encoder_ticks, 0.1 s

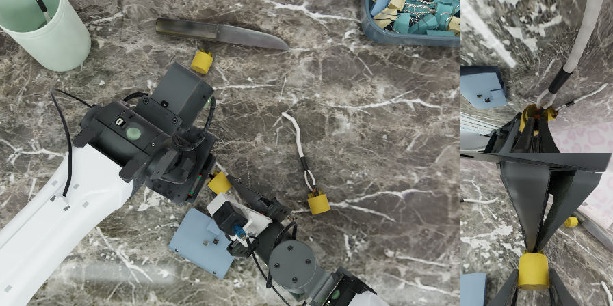R joints 51 98 24 53 11 -12, 278 -6 83, 71 60 -35, 69 -68 24, 31. L joints -35 113 90 -58 20 -98, 302 24 99, -8 -37 -93, 88 -45 11, 8. Camera 225 4 768, 16 -2 -99, -1 -100 2
2633,3167,2325,2655,2168,1917,31,1655,3332,3077,1388,2272,932,8

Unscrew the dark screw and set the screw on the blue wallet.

2631,3167,2325,2661,2165,1915,0,1656,3327,3076,1389,2273,938,2
